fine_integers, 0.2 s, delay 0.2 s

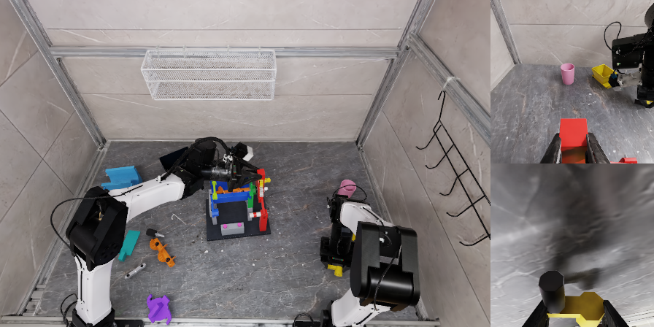R 184 -351 30, -27 -6 -96, -26 -96 14, 45. L 397 -107 219, 12 -96 -24, -99 -12 -1, 22. Camera -115 -77 873, 65 1 -76, 1 -100 0
18417,-35113,3023,29831,-4220,-3957,4507,39651,-10681,21877,14831,-13187,11734,2172

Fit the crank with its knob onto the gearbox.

21753,-32728,7803,31865,-6293,-1253,0,39389,-10864,21878,14759,-13209,11652,0
